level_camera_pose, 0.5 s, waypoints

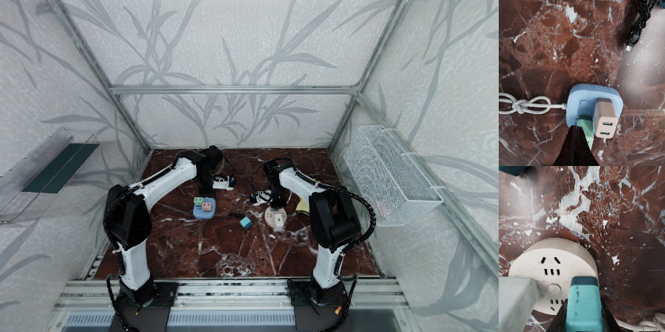R 119 737 373, 1 100 -1, -7 1 100, 26. L -170 681 406, 1 100 9, 11 9 -99, 0. Camera 797, 0 77 64, 100 0 0
R530684343501600499493501600026 L458670351501600509511509401000

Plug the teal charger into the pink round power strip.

R530685343501600499494501600000 L453674351491599490502490401000
